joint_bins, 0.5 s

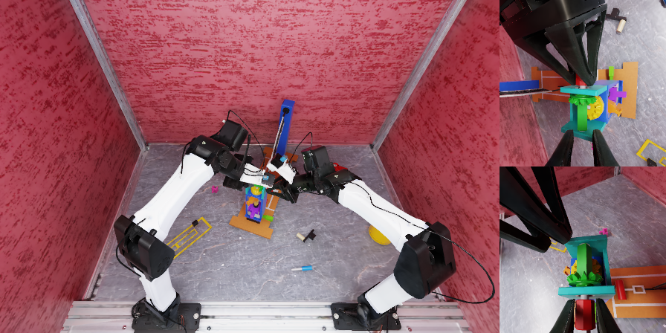R joints 28 91 75 -29 -37 -20, 331 -18 227, 23 78 -58, 92 -37 -14, 18. L joints -31 101 110 -71 17 81, 331 50 271, 24 -48 -84, -84 33 -42, 18. Camera -127 61 893, 64 -1 -77, 0 -100 1

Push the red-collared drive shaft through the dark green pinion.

129 128 128 129 129 129 87 128 128 128 128 128 128 49
